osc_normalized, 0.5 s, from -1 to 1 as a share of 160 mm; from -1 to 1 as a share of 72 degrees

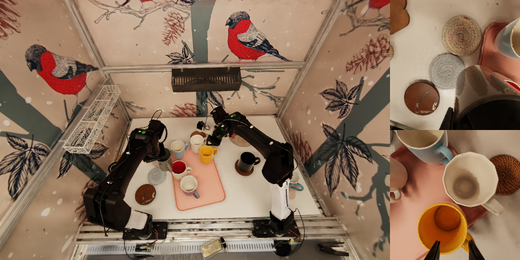R 390 -14 164, 16 41 -90, 91 -41 -3, 29. L 280 260 193, 22 11 -97, 33 -94 -3, 7. Camera -124 59 873, 65 0 -76, -2 -100 -2

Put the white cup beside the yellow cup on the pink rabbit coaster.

[0.149, 0.297, -0.106, 0.023, -0.019, 0.064, 0.39, -0.129, 0.336, -0.406, 0.008, 0.084, -0.001, 1.00]
